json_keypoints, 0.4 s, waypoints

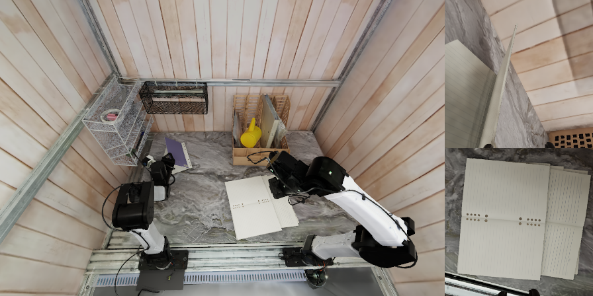R 184 -138 295, 40 11 -91, 27 -96 1, 17. L 454 335 120, 97 4 -23, 22 -39 89, 35. Camera -113 68 884, 63 -2 -77, -2 -100 1
{"right": {"points": [135.7, -150.5, 404.7, 178.6, -120.0, 295.3, 188.6, -155.2, 295.5]}, "left": {"points": [337.5, 330.5, 147.1, 460.3, 324.2, 144.1, 448.1, 345.7, 95.4]}}

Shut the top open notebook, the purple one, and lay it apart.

{"right": {"points": [135.8, -150.3, 404.8, 179.0, -120.3, 295.4, 188.6, -154.5, 295.6]}, "left": {"points": [327.4, 353.7, 104.9, 450.0, 355.8, 89.8, 429.2, 356.0, 35.0]}}
